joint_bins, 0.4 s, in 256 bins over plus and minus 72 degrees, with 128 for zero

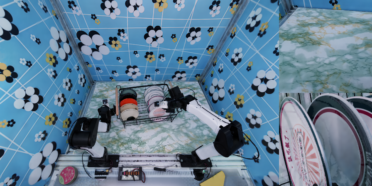R joints 27 86 69 -42 -9 -65, 325 -113 160, 38 37 -85, 92 -2 40, 14. L joints -2 91 20 49 -14 -3, 382 328 76, 90 20 -38, 20 -98 -3, 93. Camera -134 56 882, 64 1 -77, 0 -100 -1

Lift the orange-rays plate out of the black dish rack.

130 121 122 130 130 129 0 128 128 128 128 128 128 255
